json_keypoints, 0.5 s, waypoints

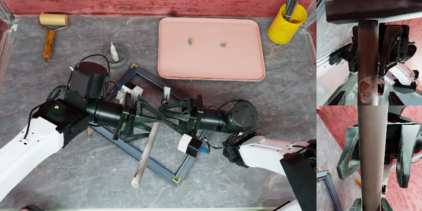R 266 -8 209, 11 99 7, 41 -11 90, 20. L 229 11 230, -13 -94 -30, 34 -33 88, 49. Camera 15 13 836, 40 -1 -92, 0 -100 1
{"right": {"points": [253.1, -126.7, 200.4, 258.2, -5.5, 191.2, 274.6, -10.0, 227.2]}, "left": {"points": [244.7, 124.5, 266.2, 240.7, -0.2, 260.1, 216.8, 22.8, 199.2]}}

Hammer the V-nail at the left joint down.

{"right": {"points": [254.4, -126.6, 201.0, 262.7, -6.5, 200.8, 271.0, -8.7, 218.9]}, "left": {"points": [246.0, 124.4, 266.9, 235.6, 6.6, 242.2, 226.0, 16.1, 217.2]}}
